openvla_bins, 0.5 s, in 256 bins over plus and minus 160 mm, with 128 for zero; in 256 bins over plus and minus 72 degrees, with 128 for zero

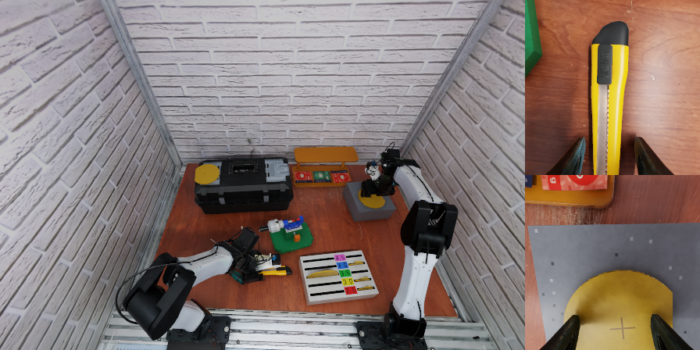R 470 83 971, -2 45 89, 100 -7 6, 64. L -3 366 844, 48 55 68, 8 75 -66, 45. Camera 894, -2 -65 -76

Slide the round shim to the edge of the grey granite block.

126 113 118 131 129 128 182 125 111 101 111 129 107 130
